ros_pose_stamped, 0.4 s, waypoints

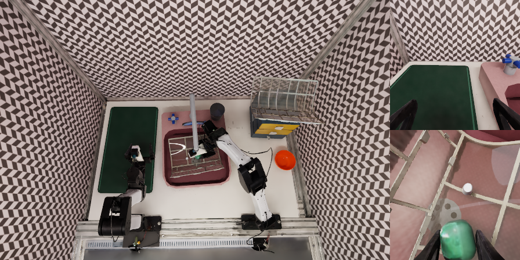R 347 8 48, -25 52 -81, 89 46 1, 41. L 379 307 138, 99 4 -11, 4 -100 0, 93. Camera 89 27 1150, 35 0 -94, -1 -100 0
right_pose: {position: {x: 0.3473, y: 0.0081, z: 0.0480}, orientation: {x: -0.495, y: -0.814, z: -0.164, w: 0.256}}
right_gripper: {position: 0.0405}
left_pose: {position: {x: 0.3793, y: 0.3074, z: 0.1376}, orientation: {x: -0.744, y: -0.015, z: -0.668, w: 0.013}}
left_gripper: {position: 0.0934}

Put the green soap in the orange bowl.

right_pose: {position: {x: 0.3479, y: -0.0016, z: 0.0768}, orientation: {x: -0.510, y: -0.806, z: -0.166, w: 0.251}}
right_gripper: {position: 0.0281}
